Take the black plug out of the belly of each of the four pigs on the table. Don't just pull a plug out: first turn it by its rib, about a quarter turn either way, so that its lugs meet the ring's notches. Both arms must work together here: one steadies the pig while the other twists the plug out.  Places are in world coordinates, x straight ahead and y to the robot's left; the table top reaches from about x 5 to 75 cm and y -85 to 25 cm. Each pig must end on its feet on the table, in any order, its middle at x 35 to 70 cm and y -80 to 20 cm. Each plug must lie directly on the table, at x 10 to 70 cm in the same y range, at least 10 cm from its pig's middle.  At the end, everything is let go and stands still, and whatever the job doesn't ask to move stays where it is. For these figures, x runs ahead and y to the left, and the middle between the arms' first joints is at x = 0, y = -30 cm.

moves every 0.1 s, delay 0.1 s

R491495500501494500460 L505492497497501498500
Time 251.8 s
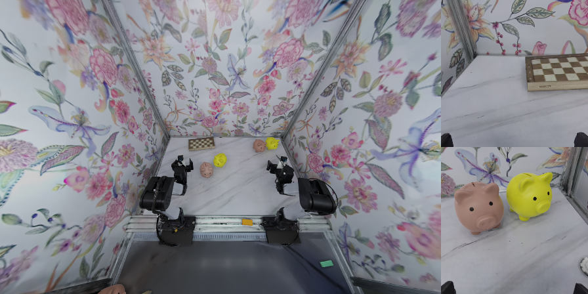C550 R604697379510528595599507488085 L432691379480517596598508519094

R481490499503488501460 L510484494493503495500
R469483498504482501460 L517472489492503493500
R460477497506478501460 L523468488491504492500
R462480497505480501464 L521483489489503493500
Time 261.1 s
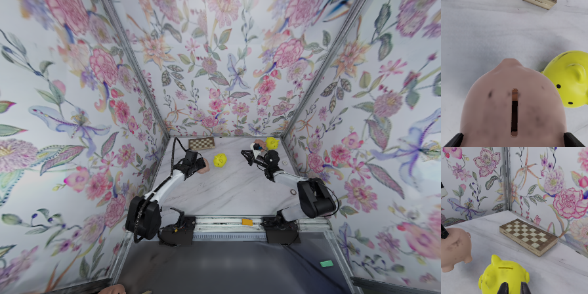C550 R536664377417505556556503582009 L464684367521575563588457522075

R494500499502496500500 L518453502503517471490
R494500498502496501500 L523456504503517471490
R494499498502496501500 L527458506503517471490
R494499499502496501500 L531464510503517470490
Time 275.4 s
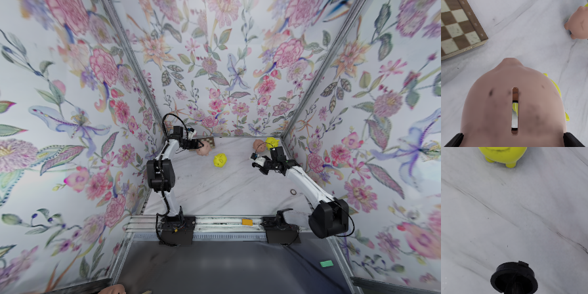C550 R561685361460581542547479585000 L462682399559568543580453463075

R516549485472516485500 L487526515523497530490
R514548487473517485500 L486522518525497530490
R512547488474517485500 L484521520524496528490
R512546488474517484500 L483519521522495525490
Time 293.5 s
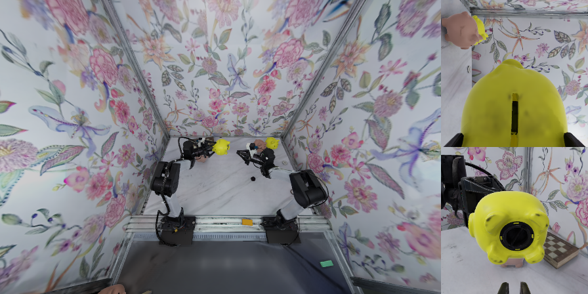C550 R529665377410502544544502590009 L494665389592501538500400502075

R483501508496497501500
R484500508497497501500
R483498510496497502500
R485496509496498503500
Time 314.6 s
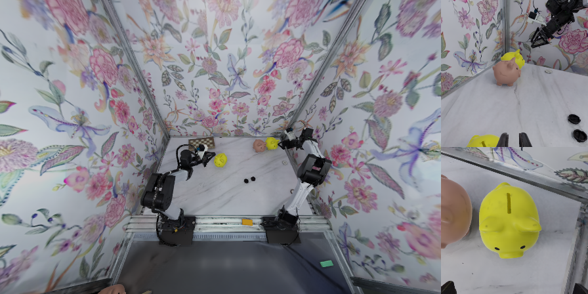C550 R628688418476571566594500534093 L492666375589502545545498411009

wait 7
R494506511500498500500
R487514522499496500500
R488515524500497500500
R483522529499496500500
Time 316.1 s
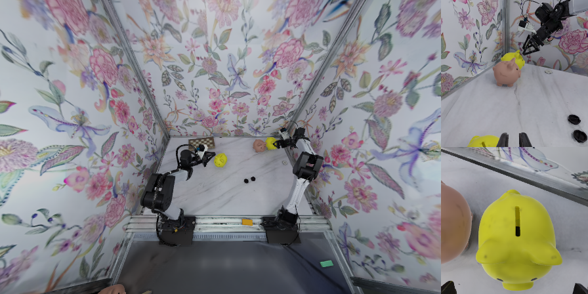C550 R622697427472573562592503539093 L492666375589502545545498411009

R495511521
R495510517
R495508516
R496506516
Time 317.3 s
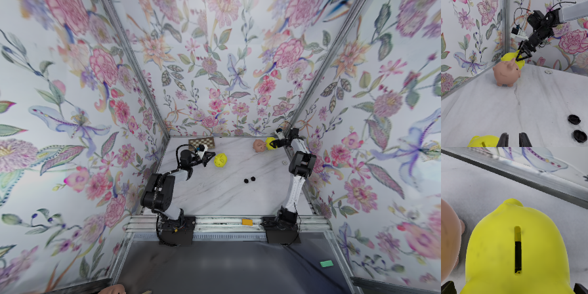C550 R620704433471574561592503539093 L492666375589502545545498411009

R499501508502499498500
R499501508502499498500
R498502506
R498502504
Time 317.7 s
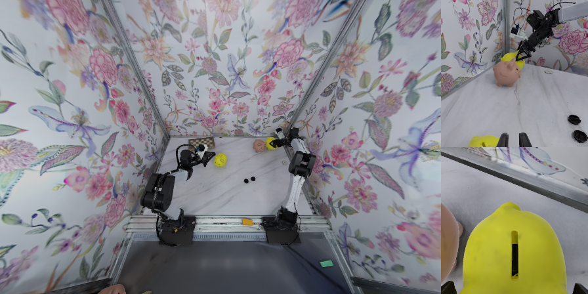C550 R620704435472573562592502540093 L492665375589502545545498411009

R499501503
R501499502
R502498502
R501498501
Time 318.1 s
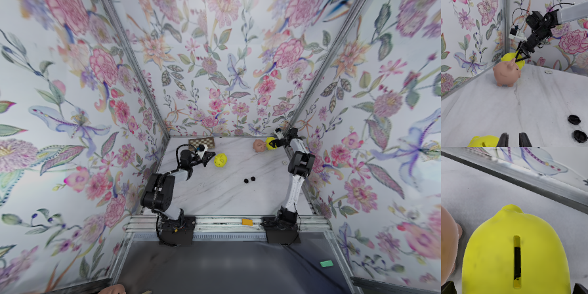C550 R620704436472573562592501540093 L492665375589502545545498411009

hold
hold
hold
hold
R500501499500500501460
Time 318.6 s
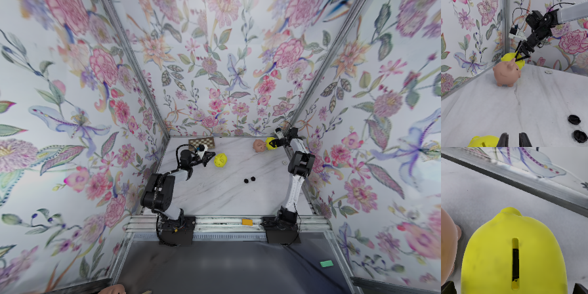C550 R620704436472573562592501540093 L492665375589502545545498411009

R501501499500500501460
R500501499500500501460
R500501499500500501460
R500501499500500501460
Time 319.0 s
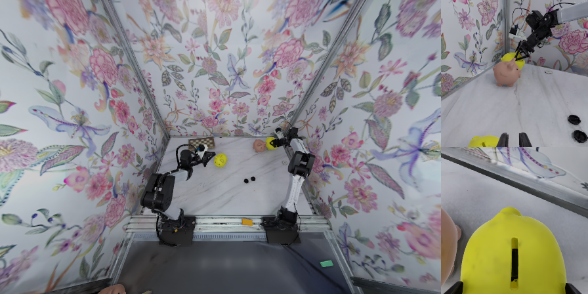C550 R620704436472573563592501540078 L492665375589502545545498411009

R500501499500500501460
R502494499
R504486500 L499500500
R505472497 L499500501
R505458494
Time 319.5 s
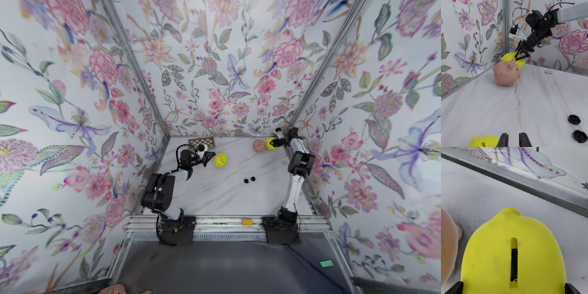C550 R620702436472573562592501540077 L492665375589502545545498411009

R504461493
R501458486 L498501501500499500500
R498454480 L498501501
R495445477 L498501501
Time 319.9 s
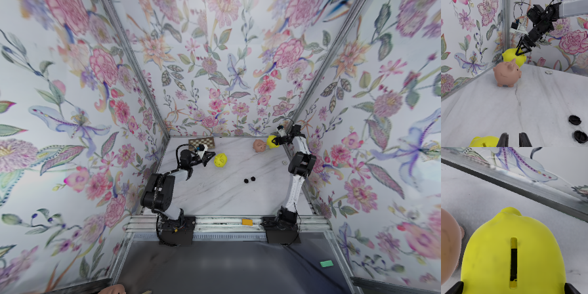C550 R621698434472575560592503539077 L492665375589501546546498411009

R494431474504499500490
R493424472505499499490
R492429471505499499490
R487436470502499504490 L499501500500499500500
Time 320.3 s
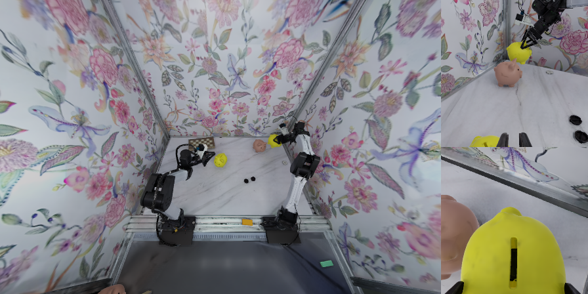C550 R620681427472574561592502539077 L491665375589501546546498411009

R482444468498499509490
R481453470497499511490 L499501500
R473454471496499515490 L499502500
R465453470495499518490 L498502500
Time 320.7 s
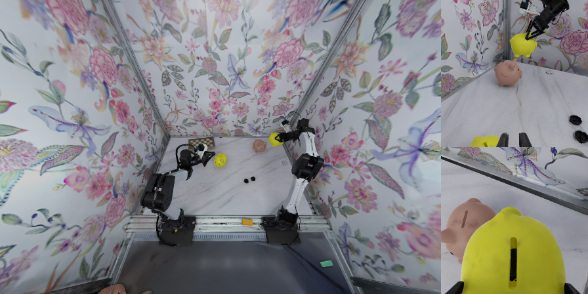C550 R616676422467575557591510540077 L491665375589501546546498411009

R466452473497500517490 L499501500500499500500
R461454474497500518490 L499501500
R452457475496499520490
R452464478496499518490 L499501499
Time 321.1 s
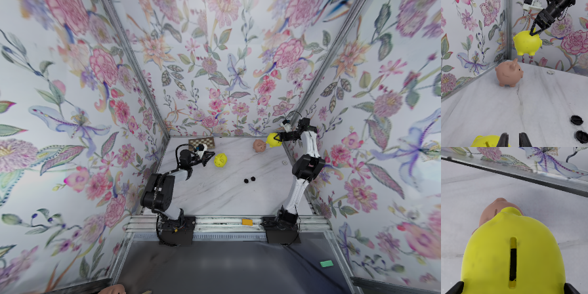C550 R609670416456573553589527537076 L491665376588501547547498412009

R448471478495498520490 L499501499500499500500
R448475478494499521490 L499501499
R455475481495500519490
R454471484497500519490 L499499500
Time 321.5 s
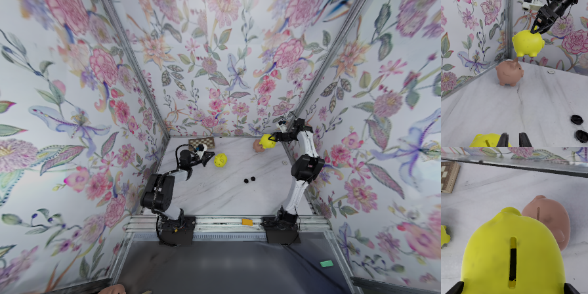C550 R595671411444570544583546533076 L491666376588502547547498412009

R452468484498500520490
R456468485499500518490 L499500500500499500500
R454468485499499519490
R453468485499500520490 L499500501
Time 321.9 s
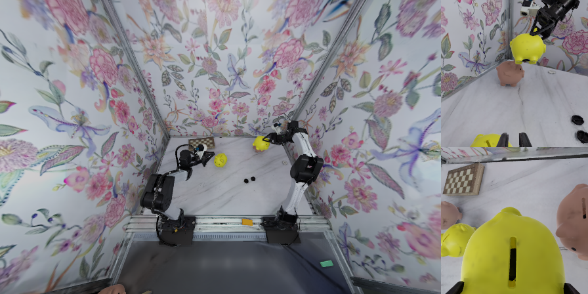C550 R583671408434563540575560528076 L491665375588501548548498412009

R457470485499500519490
R455470485498499520490 L499501501
R453468486499499520490
R457469486499499519490 L499501501500499500500
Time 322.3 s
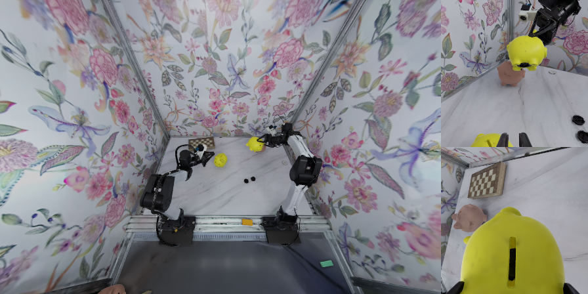C550 R571671405425555536564574522076 L490665376588501548548498412009

R455469485499499520490
R454468486499500521490
R458468487500500519490 L499501500
R456467487500499520490
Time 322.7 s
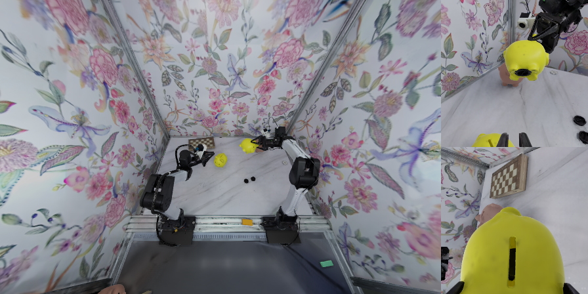C550 R556673400416544533550586513076 L490665376587501549549499413009

R455466488500499521490 L499501500
R458467488500499520490 L499500500500499500500
R456467487500499520490 L499500501
R457465488501499520490
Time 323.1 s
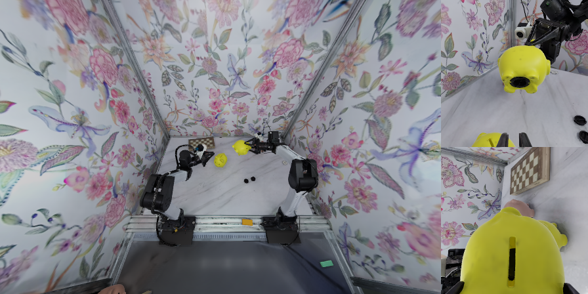C550 R545674397411534531537593506076 L490666376587502549549498413009

R459464488502500520490
R463463489502500519490
R470462492503500518490
R476462494504500517490 L499499500
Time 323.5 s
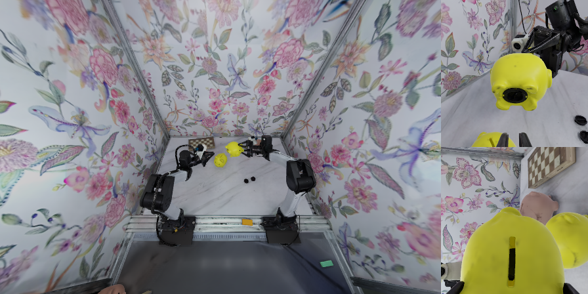C550 R533674393407522529522597498076 L490666376587501549550498413009

R481465496505500515490
R485471496504500512490 L499499500500499500500
R487477496503500510490
R488483497502500509490
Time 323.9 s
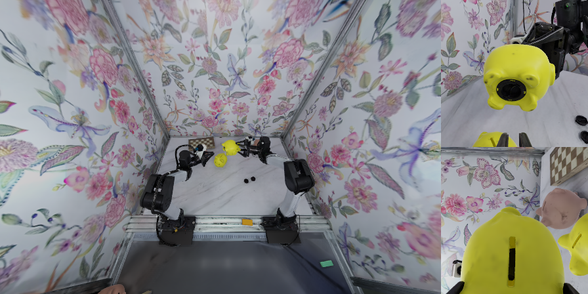C550 R528669392405511529511599498076 L489665376586501550550499414009

R489488497501501508490
R489491498501501508490 L500502500
R489490498501501508490
R492488500502502506490
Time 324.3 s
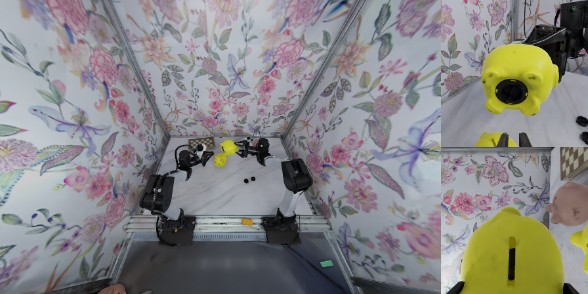C550 R525669390404505527504600495075 L489665376586501550550499414009

R495487501503502504490
R498487501504502503490
R499488501504502502490
R499489501504502502490
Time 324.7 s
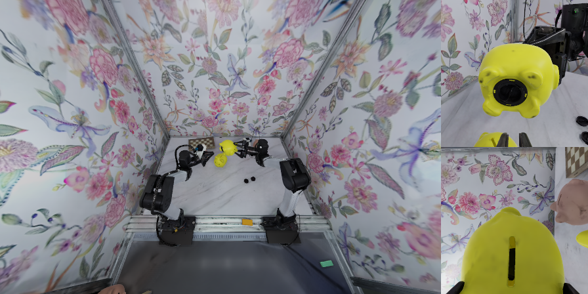C550 R524668390404503527502600495075 L489665376586501550550499414009

R499491501503502502490
R499491501503502501490
R499493500
R499494500
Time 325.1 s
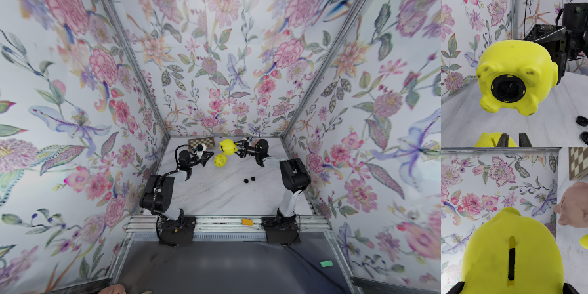C550 R523668391404502529501600496075 L489665376586501550550499414009

R500495499
R500495499
R500495499
R500495499
